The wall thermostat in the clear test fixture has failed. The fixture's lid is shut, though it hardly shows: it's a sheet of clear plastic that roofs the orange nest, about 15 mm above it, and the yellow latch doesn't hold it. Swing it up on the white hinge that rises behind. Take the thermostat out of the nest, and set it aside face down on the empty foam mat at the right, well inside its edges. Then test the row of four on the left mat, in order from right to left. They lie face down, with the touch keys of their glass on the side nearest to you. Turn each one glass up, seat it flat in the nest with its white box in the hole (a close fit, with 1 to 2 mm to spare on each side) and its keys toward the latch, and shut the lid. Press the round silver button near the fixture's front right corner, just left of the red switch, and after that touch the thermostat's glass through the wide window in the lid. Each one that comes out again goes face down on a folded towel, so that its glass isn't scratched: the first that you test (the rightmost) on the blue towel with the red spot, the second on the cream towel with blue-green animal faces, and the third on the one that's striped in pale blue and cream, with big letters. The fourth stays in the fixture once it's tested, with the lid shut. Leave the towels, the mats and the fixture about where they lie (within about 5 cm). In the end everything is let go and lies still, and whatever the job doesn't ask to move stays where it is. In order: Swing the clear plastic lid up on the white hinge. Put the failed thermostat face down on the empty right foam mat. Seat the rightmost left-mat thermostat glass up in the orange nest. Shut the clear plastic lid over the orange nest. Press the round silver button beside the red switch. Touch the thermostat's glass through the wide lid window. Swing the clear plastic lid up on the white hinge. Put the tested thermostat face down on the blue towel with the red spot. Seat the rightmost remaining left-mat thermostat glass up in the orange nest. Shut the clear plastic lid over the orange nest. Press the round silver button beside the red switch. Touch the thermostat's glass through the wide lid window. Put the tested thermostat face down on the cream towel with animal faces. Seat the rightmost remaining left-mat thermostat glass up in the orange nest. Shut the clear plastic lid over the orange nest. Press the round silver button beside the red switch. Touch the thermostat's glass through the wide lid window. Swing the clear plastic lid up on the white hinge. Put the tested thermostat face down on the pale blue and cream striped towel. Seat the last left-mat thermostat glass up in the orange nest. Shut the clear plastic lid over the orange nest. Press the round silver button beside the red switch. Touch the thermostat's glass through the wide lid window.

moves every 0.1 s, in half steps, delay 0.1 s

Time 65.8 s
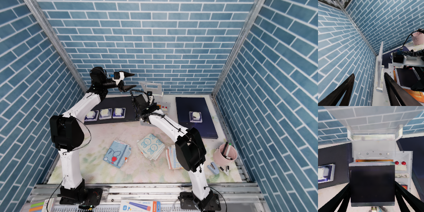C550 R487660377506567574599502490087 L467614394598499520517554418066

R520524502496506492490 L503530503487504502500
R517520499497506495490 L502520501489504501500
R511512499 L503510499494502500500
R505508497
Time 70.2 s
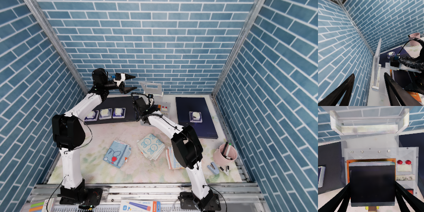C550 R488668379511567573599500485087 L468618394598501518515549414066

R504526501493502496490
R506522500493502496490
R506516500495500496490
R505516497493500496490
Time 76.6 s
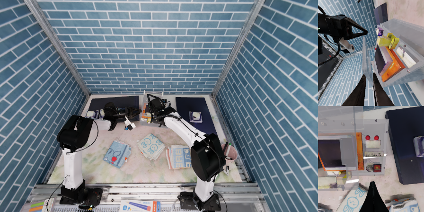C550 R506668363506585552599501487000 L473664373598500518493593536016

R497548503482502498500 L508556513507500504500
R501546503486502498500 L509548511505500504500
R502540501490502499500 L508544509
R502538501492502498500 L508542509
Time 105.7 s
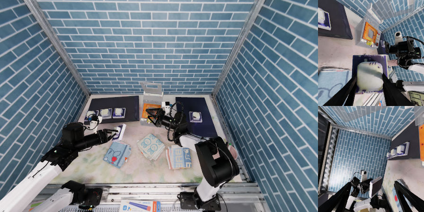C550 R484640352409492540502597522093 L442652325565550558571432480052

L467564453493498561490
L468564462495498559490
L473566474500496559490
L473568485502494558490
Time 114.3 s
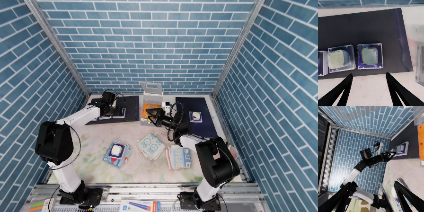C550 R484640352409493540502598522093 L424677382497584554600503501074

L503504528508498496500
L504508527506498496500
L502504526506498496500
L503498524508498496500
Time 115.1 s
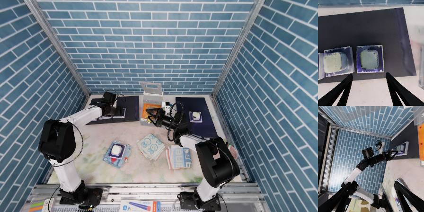C550 R484640352409493540502598522093 L424680384497584554600502501074

L503492516506498496500
L503496511
L502498507
L503500505
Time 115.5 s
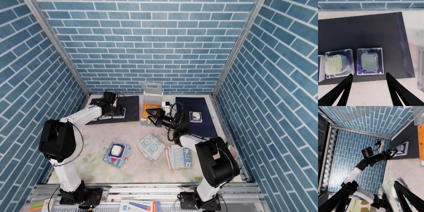C550 R484640352409493540502598522093 L424679386497583556600502502074

hold
hold
hold
hold
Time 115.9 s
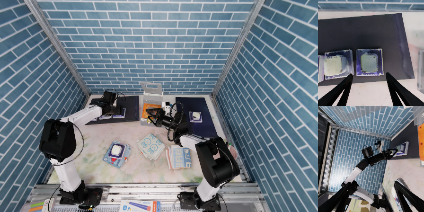C550 R484640352409493540502598522093 L424679386498583556600501503074

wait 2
L499508504
L498516512
L498530518500498500500
L497536522
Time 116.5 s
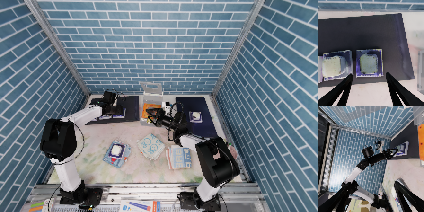C550 R484640352409493540502598522093 L424681388498583556600500503074

L498534520
L498524518
L499516516
L499510515
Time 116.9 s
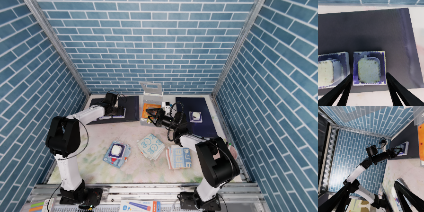C550 R484640352409493540502598522093 L424686390498583555600500503074

L500512513
L499512510
L499514508
L498514508
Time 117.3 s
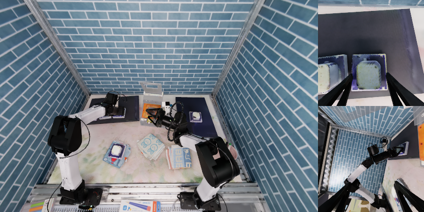C550 R484640352409493540502598522093 L424688392498583556600500504074

L498510506
L499506504
hold
hold
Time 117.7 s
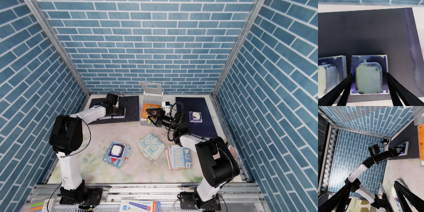C550 R484640352409493540502598522093 L424689392498583556600500504074

hold
hold
hold
L500500500499500502460
L501500498499500502460
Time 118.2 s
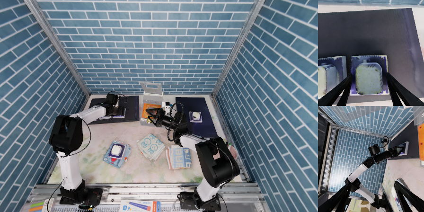C550 R484640352409493540502598522093 L424689392498583556600500504055

L501500498499500502460
L501500498499500502460
L501500498499500502460
L501500498499500502460
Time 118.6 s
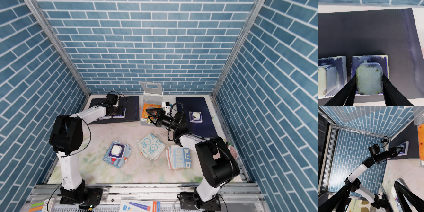C550 R484640352409493540502598522093 L424689393498583556600500504050

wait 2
L497482501502500501490
L498464506506498500490
L500436500506500500490
L501408496509500499490
L504388487510500489490
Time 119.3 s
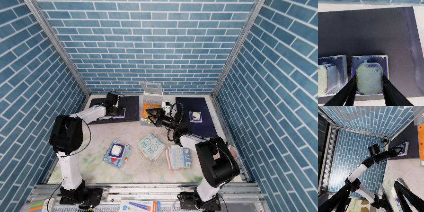C550 R484640352409493540502598522093 L424689392497584554600501504050

L511372478515502480490
L525372468518504464490
L536386461518506451490
L538410449512508443490
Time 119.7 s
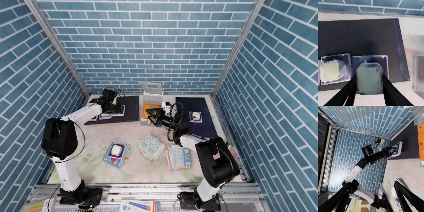C550 R484640352409493540502598522093 L426674387507581558600491501050

L542424448512508439490
L550422451513510435490
L555412455518510432490
L558402458520510431490
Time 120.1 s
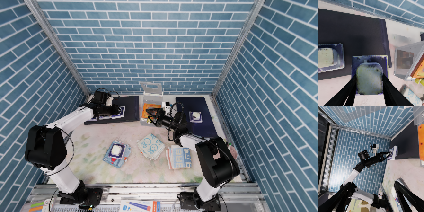C550 R484640352409493540502598522093 L430670378528578556594466501050

L559398460523510430490
L561398461523512430490
L564400460523514430490
L565402460523514430490
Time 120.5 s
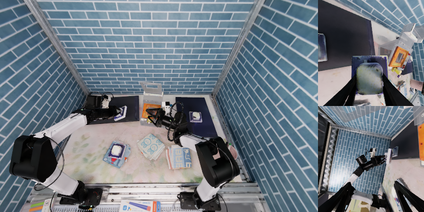C550 R484640352409493540502598522093 L436663371549565558581441498050

L568400459523514430490
L570398460523514430490
L572396460525514430490
L576394460527516429490
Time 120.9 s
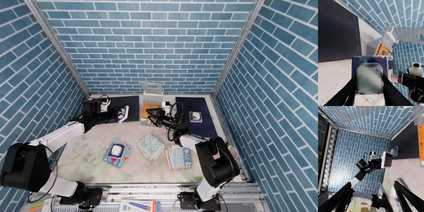C550 R484640352409493540502598522093 L443659365565547559561421497050

L581394457527518429490
L581392457529518430490
L577388456531516430490
R494500500 L573388456530516432490
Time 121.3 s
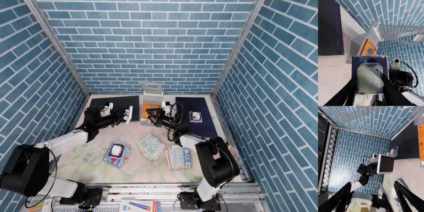C550 R484640352409493540502598522093 L454654360577524559535407492050

R489498501 L567396456528514433490
R475498505 L550410464525512443490
R463496509 L536418467524508453490
R454498512 L516424476522504465490
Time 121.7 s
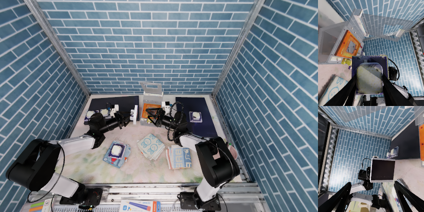C550 R482638352408491539501597524093 L464649356584502554511402487050

R455510515 L504432480521502475490
R463520515494504498500 L499446483518502483490
R475522513495506496500 L499460485515502486490
R477518512495506496500 L499468485514502490490
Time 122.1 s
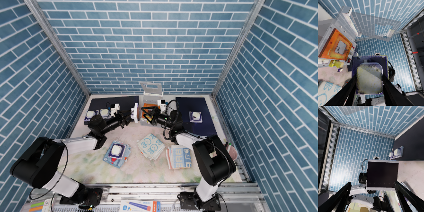C550 R477637353408491539500597524093 L465644355584494554504402483050

R477514512497504497500 L499470485513502492490
R475514513 L501472485513502494490
R475516513 L500474487510502495490
R475520511495502496500 L501478492508500496490
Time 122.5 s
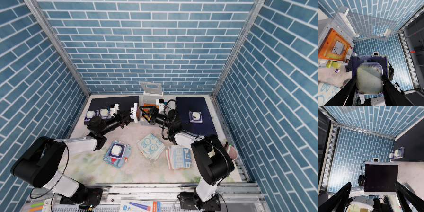C550 R475637354409490539500597525093 L465642354584490554501402480050

R478518510495502496500 L500484494
R482518509495502496500 L499488496
R487518508495504496500 L499490497
R489520507495504496500 L498494499
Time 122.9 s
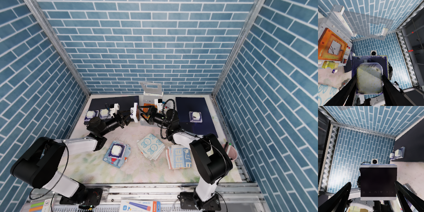C550 R473637354409491539500597524093 L465641353584488553500402478050

R489520507495502496500
R490520505
R490520505
R491518503
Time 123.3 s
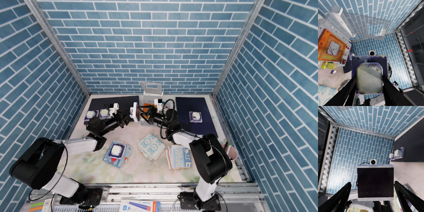C550 R473638355409492540501597523093 L465640353584488554500403477050

R495510503
R497502501
hold
hold
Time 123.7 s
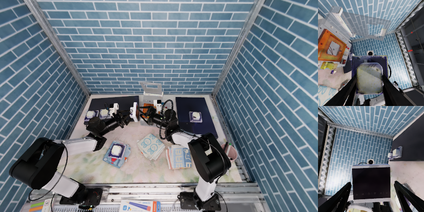C550 R472639355409493541502598522093 L465640353583488554500403477050

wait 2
R498500499
R496500499
R489500494
R485500493
R489500494
R491500495
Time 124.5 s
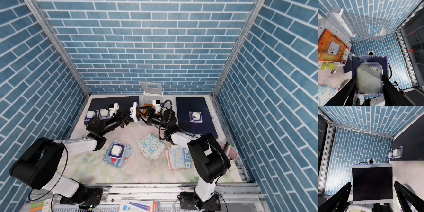C550 R470639354408493540502598522093 L465640353583488554500402478050

R490500497
R490500497
R490500497
R492498498
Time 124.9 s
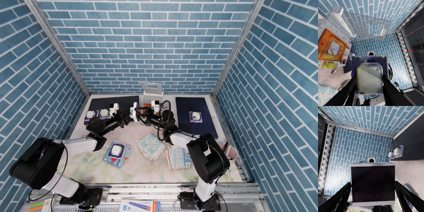C550 R468639353409493540502598522093 L465640353583488554500402478050

R496498499
hold
hold
hold
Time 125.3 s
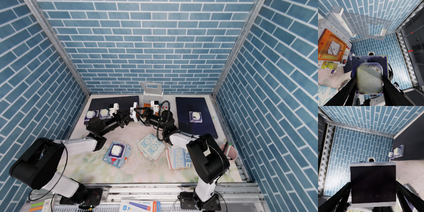C550 R468639353409493540502598522093 L465640353583488554500402478050

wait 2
R500498500501500503460
R500498500501500503460
R501494498501500503460
R501494498501500503460
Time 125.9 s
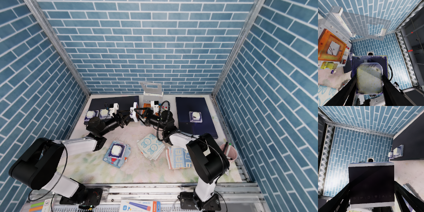C550 R468640353409494541503598521087 L465640353583488554500403477050

R501496498501500503460
R501496498
R501496498
R501496498
R501496498
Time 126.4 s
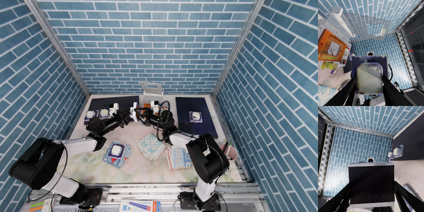C550 R468640353409493541503598522087 L465640353583488554500403477050

R501496498
R501496498
R501496498
R501496498
R501496498
R501496498
R501496498
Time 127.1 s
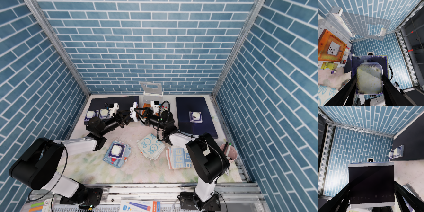C550 R468640353409493541502598522087 L465640353583488554501403477050

R500496500
R500496500
R500496500
R500496500
R500496500
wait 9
L499502502500500500517
L499502502500500500517
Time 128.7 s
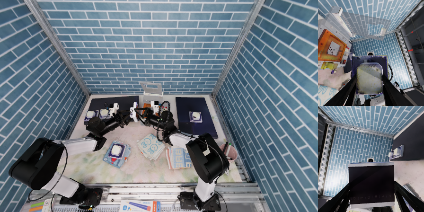C550 R468640353409493541502598522087 L465640353584488554500403477051

L499500502500500500516
hold
R500506500
R500506500
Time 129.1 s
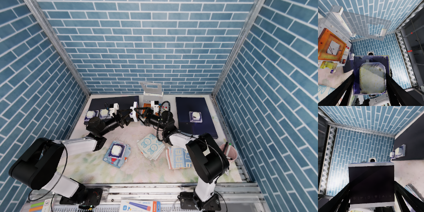C550 R468639353409491541500598521087 L465640353584488554499402478066

R500506500
R500506500
R508506501 L494500500
R515506501 L485500501
R532506500500502494490 L470498501505502504500
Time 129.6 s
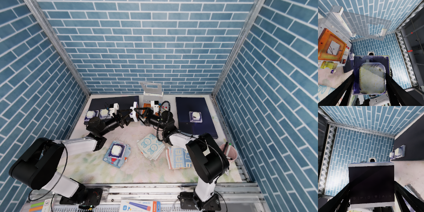C550 R468639353409492541501597522087 L465640354583488554500402478066

R548506501499504491490 L456496505509502505500
R551512506499508479490 L461488509522504509500
R547510511500514468490 L474478510533508515500
R536512514501516458490 L486472517544510521500
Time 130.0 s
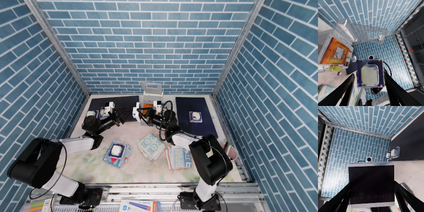C550 R474640354410499544509597522087 L458639357583487555503404472066

R530518518499520451490 L491464522551512523500
R530520524498524447490 L490464524555510524500
R533524528499526445490 L491468522556510527500
R532528523498524442490 L494470523556510527500
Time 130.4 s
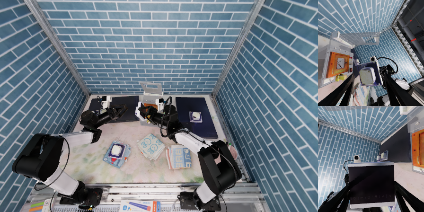C550 R477642357417518552533592521087 L455634362586483549512414450066

R531532521498524442490 L496470524556510527500
R532528517498524442490 L500474525555508526500
R534526517498524442490 L502478526554508528500
R534522519500524443490 L506482527552508527500
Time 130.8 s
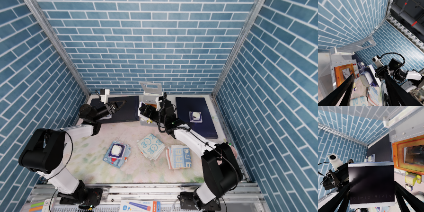C550 R480646361430540560559579516087 L454629368590481540519434427066

R535520522500526443490 L509484530550508527500
R532530525498526442490 L513492532548506528500
R531542527494528439490 L516496535546506527500
R532552529493528439490 L518498535546506527500
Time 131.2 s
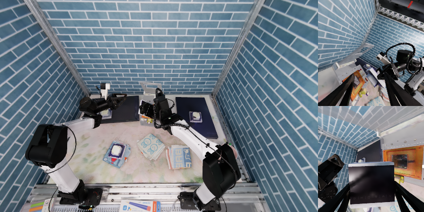C550 R482645365449552568578562511087 L456624373593482533523460411066

R535554528493528439490 L522500537546506527500
R536548526494528439490 L524504537544504527500
R535540528494530439490 L526504538544504527500
R535536528496530440490 L526506538544504527500
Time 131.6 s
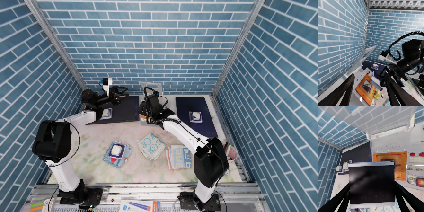C550 R483650369472564572592539502087 L458620380595485527526489404066

R535534528497530438490 L530506537541506528500
R538538525496530442490 L533508536541506528500
R541540522495528444490 L533510536539506528500
R541534511495522456490 L524518523525506521500
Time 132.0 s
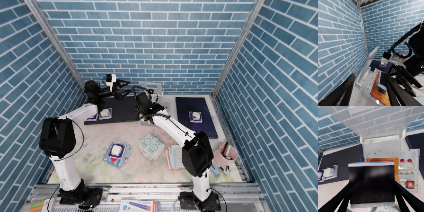C550 R483653374495567574598516492087 L462617386597489523525519405066

R540534507494518467490 L522522522521506519500
R536530505496516473490 L519524519517506518500
R529528509499514479490 L520516521517506518500
R525526508497510482490 L517516512510504514500
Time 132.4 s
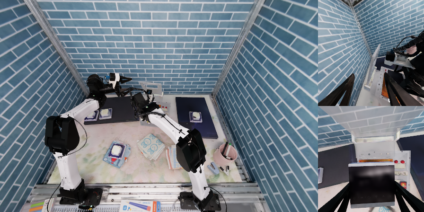C550 R485656376506568573599505487087 L464616390598494521522536409066

R521528507498508487490 L516518509506504513500
R521526507497508489490 L516520509506504513500
R520526509499508491490 L517516512507506511500
R520530511499508491490 L516516509505506510500
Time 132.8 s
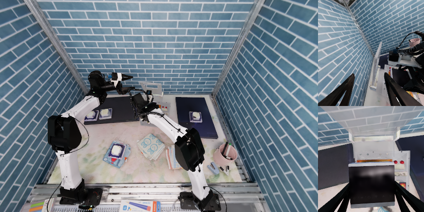C550 R486657376507568573599503487087 L465615392598497520520546413066

R522532511499508491490 L515518507503506509500
R522534511499508491490 L513518504501506509500
R524532510497510491490 L513518500496504507500
R525532506497510491490 L509518497492504504500
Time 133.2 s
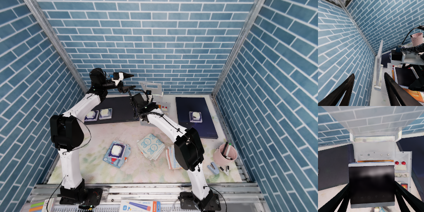C550 R485657377507567574599504488087 L466615394598499520518552417066

R526532504497510491490 L510518495491504503500
R528528505497510491490 L508516496491504503500
R528526505497510491490 L508516496491504503500
R522526503496508492490 L508512496491504501500
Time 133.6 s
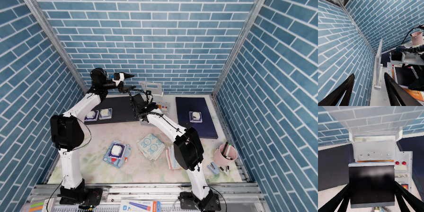C550 R485659377508567574599502487087 L467616394598500519516551416066

R519522500496506492490 L505508497494504500500
R513514498497504495490 L503504499
R507504498
hold
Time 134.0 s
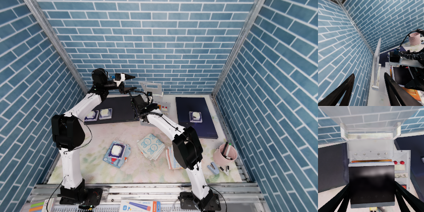C550 R488661378512568573599498485087 L468618394598501518515549414066

L498496499
L498496499
hold
hold
